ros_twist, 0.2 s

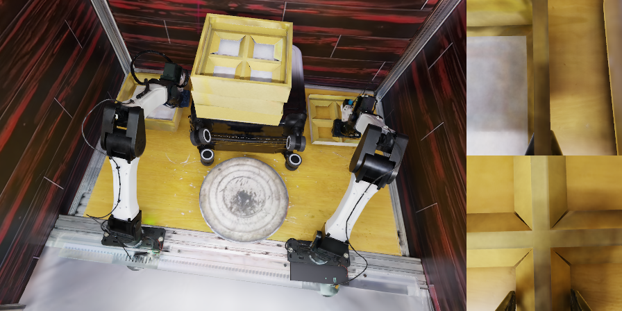R 485 -425 16, 42 0 -91, -2 -100 -1, 45. L 547 235 59, 50 -2 -86, -2 -100 1, 8. Camera -132 -25 914, 46 3 -89, 8 -100 1

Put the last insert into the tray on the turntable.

right_twist: {linear: {x: -0.019, y: 0.009, z: 0.036}, angular: {x: -0.01, y: -0.01, z: 0.04}}
right_gripper: {position: 0.041}
left_twist: {linear: {x: -0.057, y: -0.003, z: 0.096}, angular: {x: -0.02, y: -0.06, z: -0.08}}
left_gripper: {position: 0.000}
